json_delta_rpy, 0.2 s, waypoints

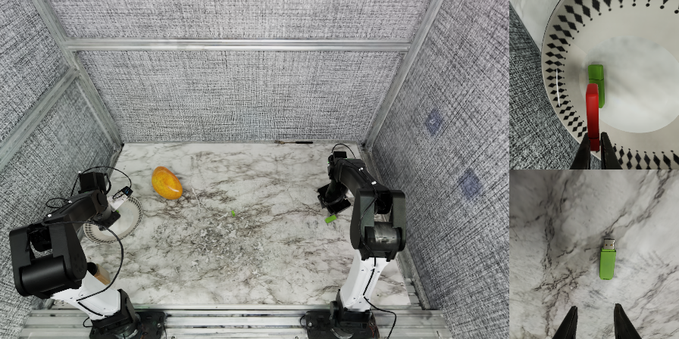R 354 -321 67, 3 1 -100, -88 -48 -3, 33. L 322 469 73, 28 40 -87, -49 -72 -49, 7. Camera -138 -56 893, 64 0 -77, 0 -100 0

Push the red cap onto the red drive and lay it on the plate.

{"right": {"position": {"x": -4.5, "y": -4.6, "z": -8.6}, "rotation": {"roll": -0.5, "pitch": 2.6, "yaw": -0.2}}, "left": {"position": {"x": 0.2, "y": 0.1, "z": 0.1}, "rotation": {"roll": 0.0, "pitch": -0.1, "yaw": -0.1}, "grip": 0.00}}
